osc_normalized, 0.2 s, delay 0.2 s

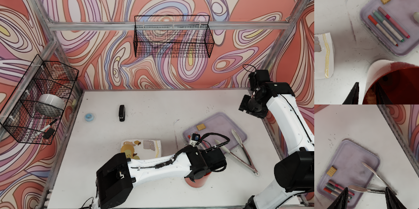R 380 -342 241, 36 -22 -91, -50 -86 1, 56. L 204 -64 133, 52 -4 -85, -19 -98 -8, 26. Camera -109 71 890, 64 0 -77, -1 -100 -1

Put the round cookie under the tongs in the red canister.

[0.000, 0.000, 0.000, 0.000, 0.000, 0.000, -0.21, -0.055, 0.019, 0.156, 0.005, 0.002, 0.000, 0.41]
